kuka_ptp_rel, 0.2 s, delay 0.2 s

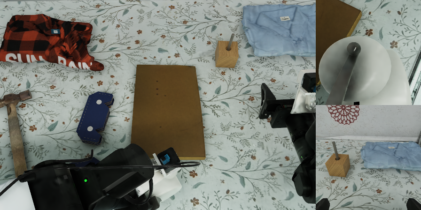R joints -2 91 12 67 -4 -2, 365 -303 111, 98 4 -18, 5 -100 2, 93. L joints -64 77 44 -25 0 -2, 142 12 93, 25 -48 -84, -89 -46 0, 58. Camera 3 -1 696, 48 -1 -88, 0 -100 1

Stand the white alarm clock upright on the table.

L: PTP_REL {A1 -0.01, A2 -0.07, A3 -0.31, A4 0.51, A5 -0.02, A6 -0.01}
L: GRIP(93.4)
